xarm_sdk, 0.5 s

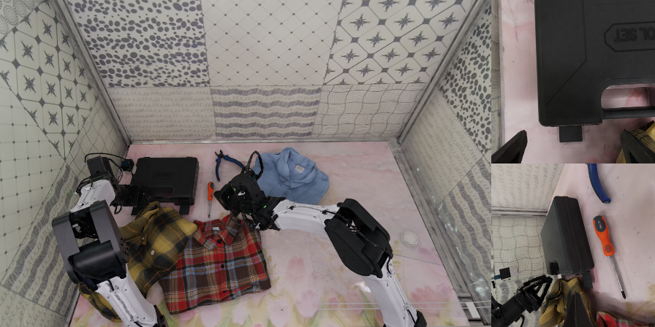R 411 173 109, 58 67 -47, -23 -43 -88, 0. L 421 459 81, 48 -2 -87, -7 -100 -1, 93. Camera -112 77 893, 64 0 -77, -1 -100 -1
right.set_servo_cartesian([410.9, 173.0, 108.5, -118.3, -5.4, -37.9])
right.set_gripper_position(0)
left.set_servo_cartesian([421.0, 459.4, 80.9, -179.4, -29.0, -4.1])
left.set_gripper_position(839)

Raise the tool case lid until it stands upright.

right.set_servo_cartesian([409.5, 207.4, 96.4, -117.7, -0.9, -37.8])
left.set_servo_cartesian([416.8, 460.6, 91.1, -180.6, -30.9, -0.7])
left.set_gripper_position(850)
